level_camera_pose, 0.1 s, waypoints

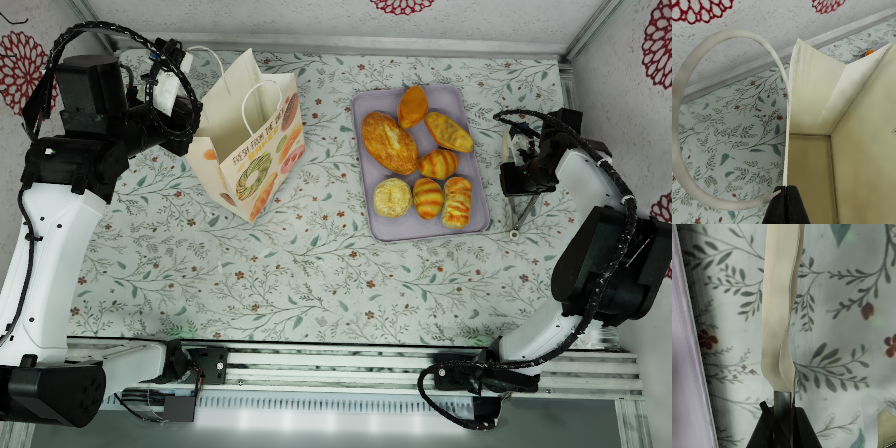R 392 839 346, -3 98 18, 100 2 7, 11. L -221 581 372, 37 62 69, 87 3 -49, 2. Camera 874, 1 96 29, 100 -1 0
R598710336497598518600502507011 L445645343537562569587503451002

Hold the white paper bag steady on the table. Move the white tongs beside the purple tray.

R597711338496598519600502509005 L447648343542560568584502445000
